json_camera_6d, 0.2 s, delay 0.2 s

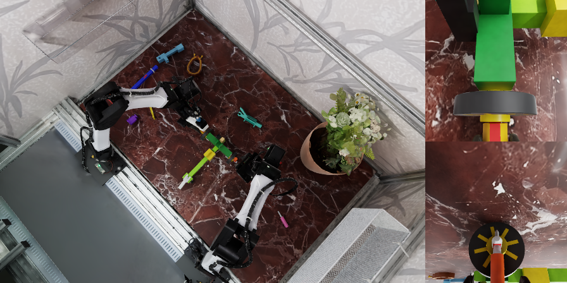R 109 83 1097, -39 -15 91, -68 71 -18, 31. L -51 -52 1169, 54 64 56, -68 71 -16, 18. Camera 1166, 0 -21 -98
{"right": {"position": [0.109, 0.083, 1.097], "rotation": [0.618, 0.689, 0.379, -0.682, 0.709, -0.177], "gripper": 0.031}, "left": {"position": [-0.051, -0.052, 1.169], "rotation": [0.497, 0.296, -0.816, -0.683, 0.713, -0.157], "gripper": 0.018}}

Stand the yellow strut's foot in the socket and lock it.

{"right": {"position": [0.109, 0.083, 1.097], "rotation": [0.618, 0.689, 0.379, -0.682, 0.709, -0.177], "gripper": 0.032}, "left": {"position": [-0.051, -0.051, 1.170], "rotation": [0.499, 0.299, -0.813, -0.685, 0.711, -0.158], "gripper": 0.037}}
